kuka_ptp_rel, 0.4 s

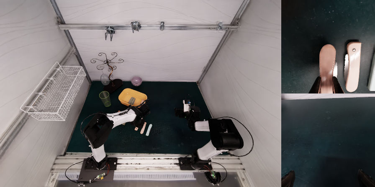R joints -2 92 25 37 -11 1, 386 -284 60, 85 17 -50, 14 -99 -10, 94. L joints -45 103 66 -45 -5 -22, 255 72 40, 16 -4 -99, -38 -92 -3, 19. Camera -121 56 872, 64 -1 -77, 0 -100 1

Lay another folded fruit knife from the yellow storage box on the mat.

L: PTP_REL {A1 -0.62, A2 0.66, A3 -3.73, A4 4.63, A5 -0.18, A6 -0.57}
L: GRIP(12.2)
